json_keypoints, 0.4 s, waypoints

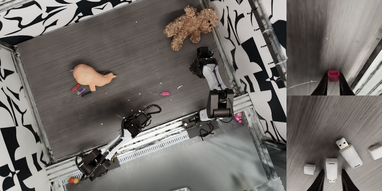R 267 -385 14, 2 0 -100, -83 -56 -2, 29. L 97 66 13, 0 0 -100, -97 -23 0, 19. Camera 172 -28 1389, 5 -1 -100, -34 -94 0
{"right": {"points": [264.4, -384.8, 134.0, 286.9, -371.3, 14.4, 246.7, -398.7, 13.7]}, "left": {"points": [97.1, 65.4, 133.0, 77.9, 61.4, 13.0, 116.1, 70.4, 13.0]}}

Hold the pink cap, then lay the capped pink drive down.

{"right": {"points": [261.8, -384.0, 145.5, 281.4, -369.5, 25.6, 241.5, -396.7, 25.5]}, "left": {"points": [97.2, 65.2, 142.6, 81.6, 62.4, 22.5, 113.5, 69.9, 22.7]}}
